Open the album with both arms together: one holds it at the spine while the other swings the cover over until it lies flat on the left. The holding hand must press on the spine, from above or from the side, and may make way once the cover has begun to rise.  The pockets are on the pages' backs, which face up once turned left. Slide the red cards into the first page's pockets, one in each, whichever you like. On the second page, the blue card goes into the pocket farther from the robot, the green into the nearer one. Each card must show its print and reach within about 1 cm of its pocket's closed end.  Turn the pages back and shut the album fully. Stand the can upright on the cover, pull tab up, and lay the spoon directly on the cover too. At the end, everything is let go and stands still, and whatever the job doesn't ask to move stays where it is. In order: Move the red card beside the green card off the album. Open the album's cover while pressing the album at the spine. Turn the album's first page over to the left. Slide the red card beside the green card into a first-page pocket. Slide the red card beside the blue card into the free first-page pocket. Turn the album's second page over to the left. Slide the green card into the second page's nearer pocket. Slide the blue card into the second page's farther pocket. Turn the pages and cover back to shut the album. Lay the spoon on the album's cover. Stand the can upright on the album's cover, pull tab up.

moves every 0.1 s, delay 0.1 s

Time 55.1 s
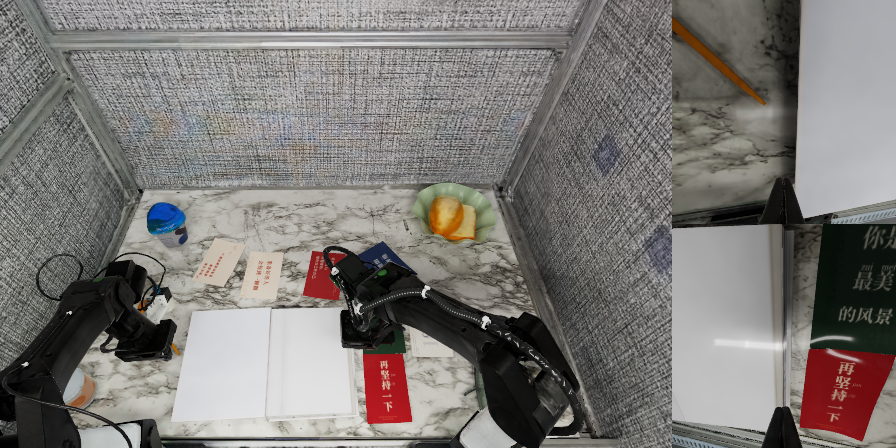C551 R514702329483599498599517504000 L415704322518598497598483505000

R501528502 L498519509504499501500
R501528501 L499520509504499501500
R501525500 L500517508503499501500
R500520501 L501513508503499501500
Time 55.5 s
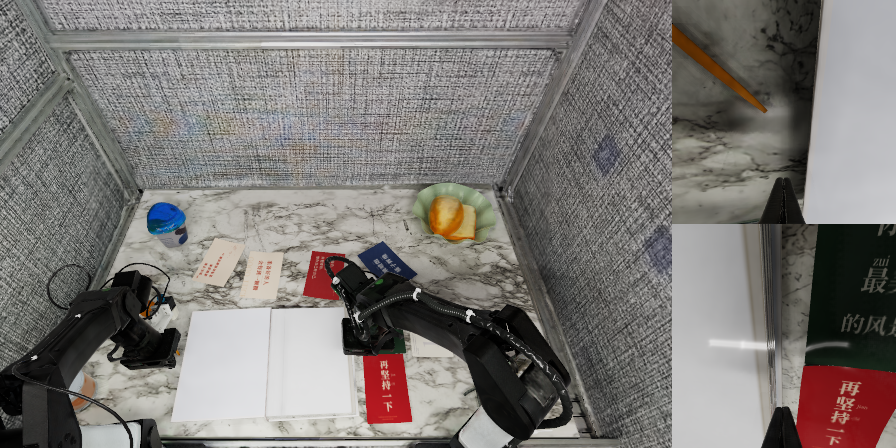C551 R515710329484599498599516505000 L414710322518598497598483506000

R498513500 L503507508503499501500
R496509499 L505504506503498500500
R495507497 L507502505
R494506496 L507501503
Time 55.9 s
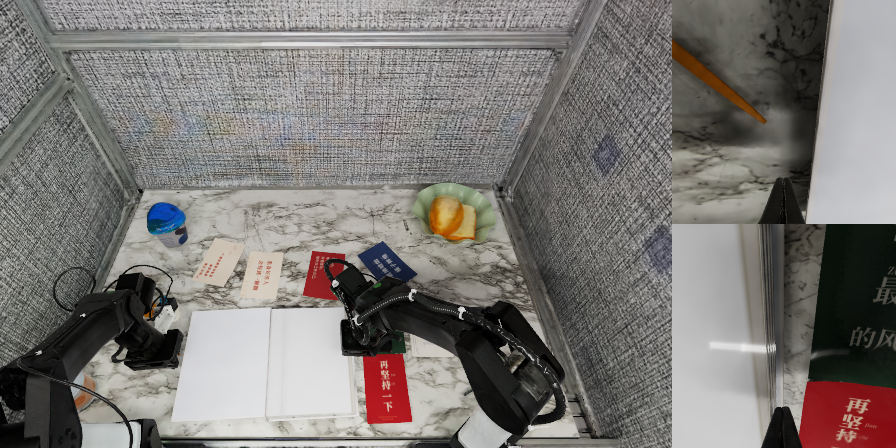C551 R514712330483599499598517505000 L415712323517598498598483506000

R493505496 L507501503
R492504497 L507500503
R492502499 L506500503
R492501501 L505500503
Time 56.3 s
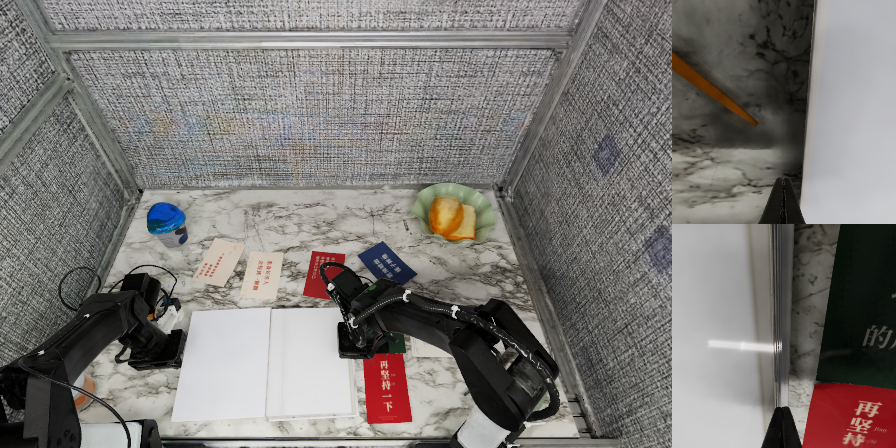C551 R512714329484599498599516506000 L417713323517599498598483506000

R494500501 L504500503
R496501500 L503500502
R498501499 L502499502
R498501499 L502499502
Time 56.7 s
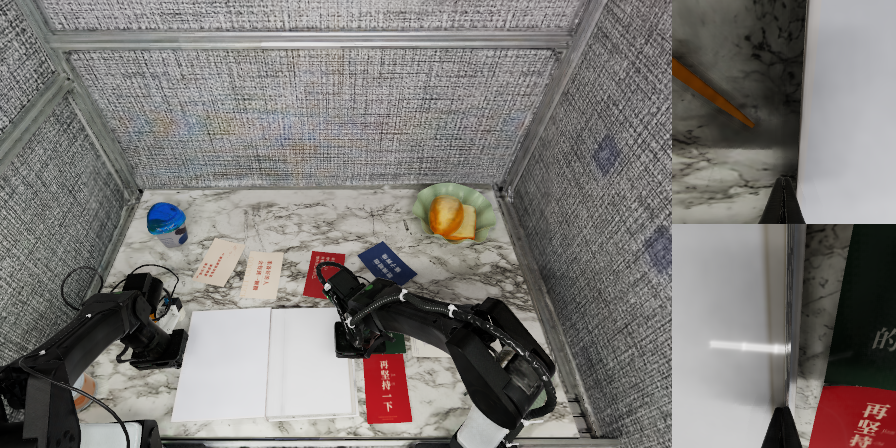C551 R511714329484599498599516505000 L417713323517599498598483506000

R499501499 L502499502
R499501499 L502499502
L502499502
L501499502
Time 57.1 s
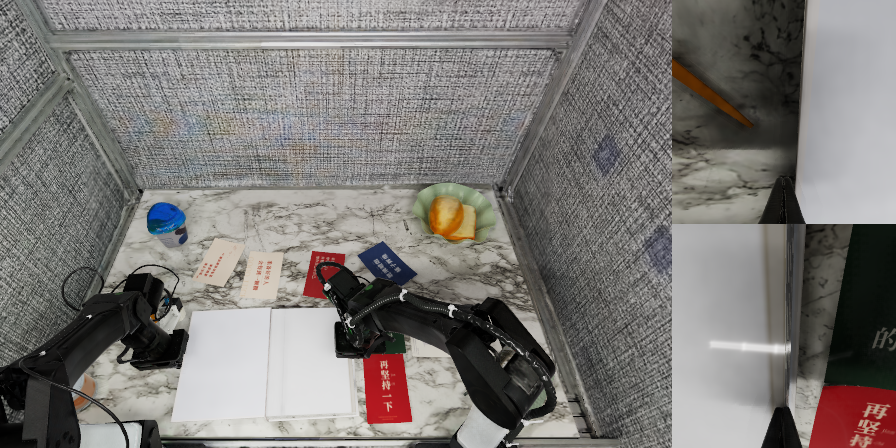C551 R511714329484599498599516505000 L417713323517599499598483507000

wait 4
R502499500
R505497500
R510498500
R514498500
R514501499
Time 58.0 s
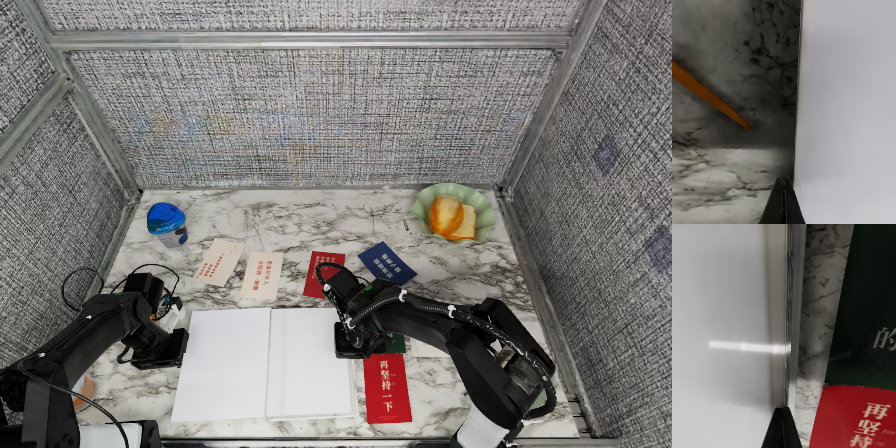C551 R511714329484599498599516506000 L418713324517599500598483507000

R513501500
R508500500
R506499500
R503497500
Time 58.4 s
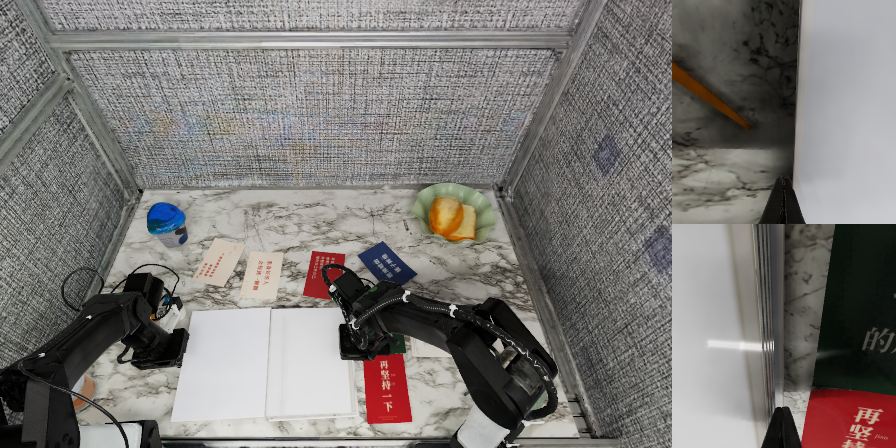C551 R513716329484599498599516505000 L418713324517599500598483507000

R502497500
R500496499
R499496499
R497496500
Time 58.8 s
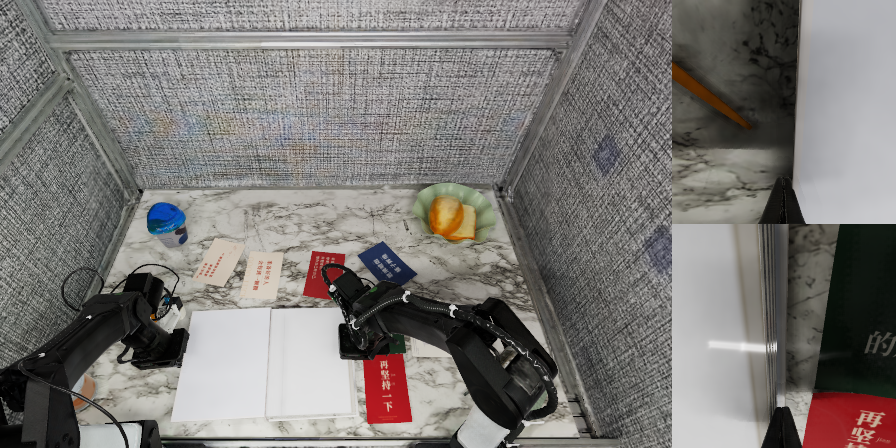C551 R513716329483599498598517506000 L418713324517599500598483507000

R495496500
R495496501
R495497502
R498498502
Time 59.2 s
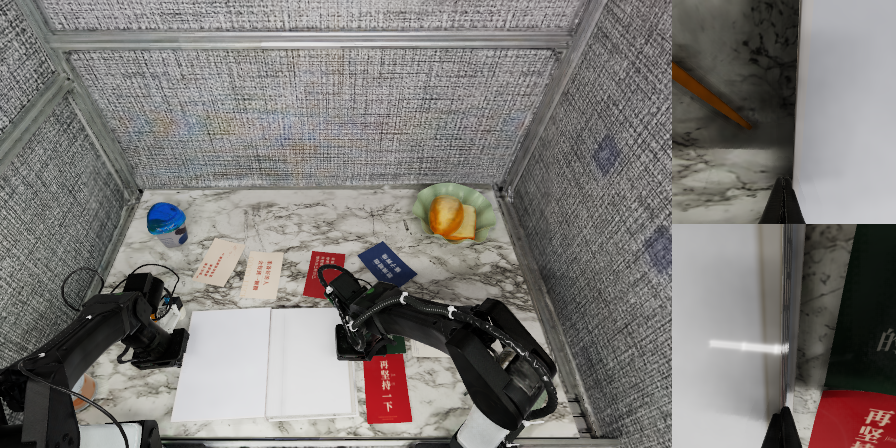C551 R511715329483599498598517506000 L418713324517599500598483507000

R499498502
R499497502
R499497502
R499497502
R499497502
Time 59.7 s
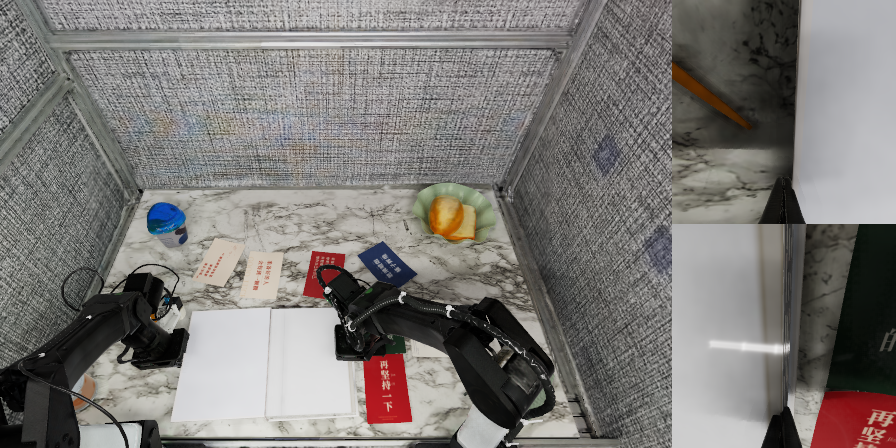C551 R511715329483599498598517506000 L418713324517599500598483507000

R499497502
R499497502
R499498501
hold
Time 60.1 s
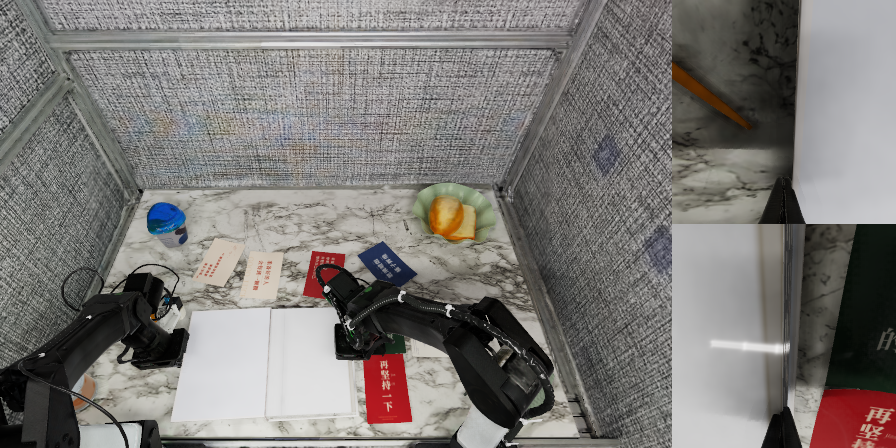C551 R511715329484599498599516506000 L418713324517599500598483507000

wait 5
R498499501
R497499501 L501500499
R496499501
R495500501
R495500501
R495500500
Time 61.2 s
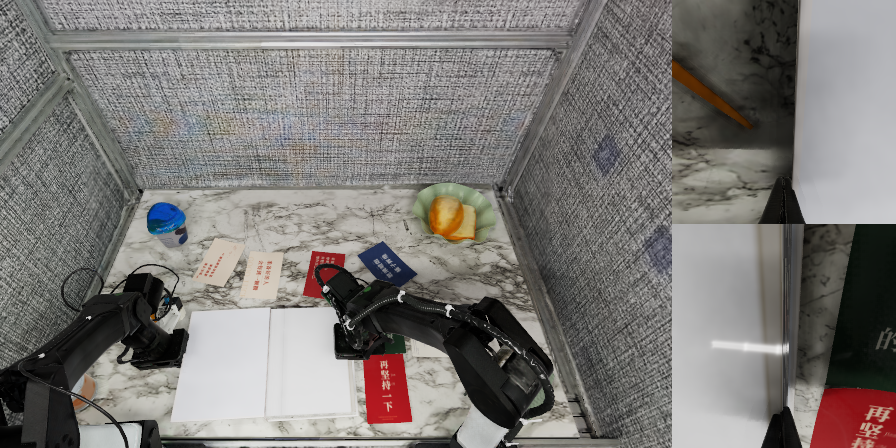C551 R511715329485599498599515505000 L417713323517599500598483507000

R495500501
R495500500
R495500500
R495500500
R495500500
R496500500
R496499501
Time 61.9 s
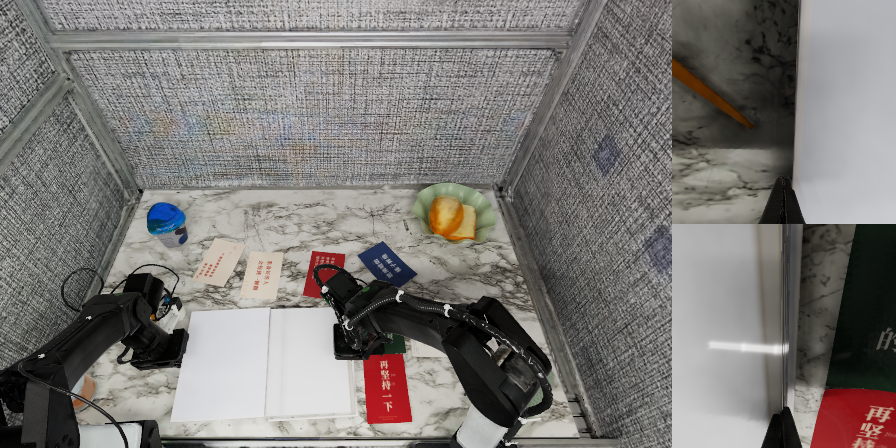C551 R511715329486599498599515505000 L417713323516599500598484507000

R496499501
R496499501
R496499500
R496499501
R496497501500499503500
R496494501500499504500
R496490501499499507500
R496486500499499509500
R496479500499499513500
R495473500500499516500
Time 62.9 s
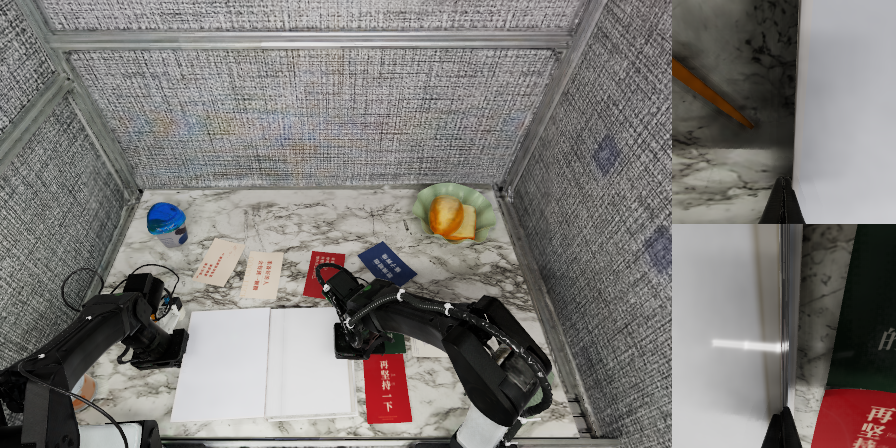C551 R511714329483599497598517504000 L417713323516599500598484507000

R494468500501499522500
R492469499500499525500
R490472497500498528500
R489475496499497529500
